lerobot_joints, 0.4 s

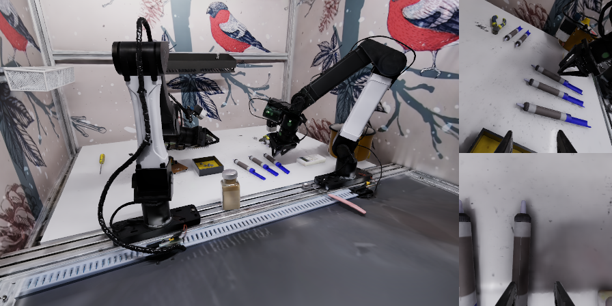R joints 41 73 32 -30 21 39, 219 -188 45, 46 -5 -89, -2 -100 4, 37. L joints -18 93 33 24 59 10, 275 63 111, 12 -94 -32, -90 -24 37, 40. Camera -511 336 390, 85 -37 -37, -40 -92 0
{"right_j1.pos": 41.5, "right_j2.pos": 72.7, "right_j3.pos": 31.6, "right_j4.pos": -30.5, "right_j5.pos": 20.8, "right_j6.pos": 38.6, "right_grip.pos": 39, "left_j1.pos": -17.9, "left_j2.pos": 93.4, "left_j3.pos": 33.0, "left_j4.pos": 24.0, "left_j5.pos": 59.0, "left_j6.pos": 10.0, "left_grip.pos": 43}

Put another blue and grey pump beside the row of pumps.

{"right_j1.pos": 43.9, "right_j2.pos": 72.8, "right_j3.pos": 30.9, "right_j4.pos": -26.7, "right_j5.pos": 23.0, "right_j6.pos": 42.6, "right_grip.pos": 40, "left_j1.pos": -17.9, "left_j2.pos": 93.4, "left_j3.pos": 33.0, "left_j4.pos": 24.0, "left_j5.pos": 59.0, "left_j6.pos": 10.0, "left_grip.pos": 43}
